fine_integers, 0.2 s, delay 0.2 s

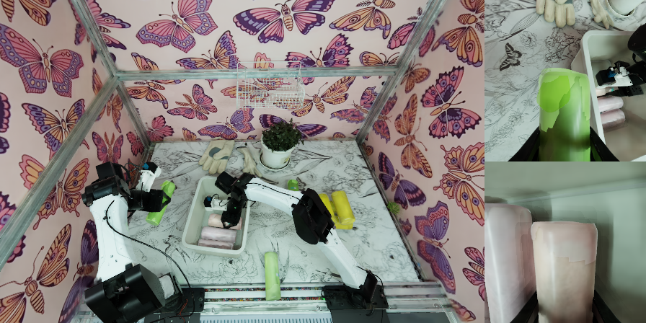R 268 134 27, -19 33 -93, 96 -16 -25, 41. L 263 341 221, 45 -36 -82, -29 -92 26, 42. Camera -118 72 883, 63 0 -77, -1 -100 -1
26795,13377,2740,-21388,-17409,-901,4129,26327,34120,22092,26993,-3031,7308,4153

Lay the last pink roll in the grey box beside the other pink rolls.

26253,14680,2875,-21185,-17520,-1673,2043,26340,34114,22104,26984,-3053,7329,2024
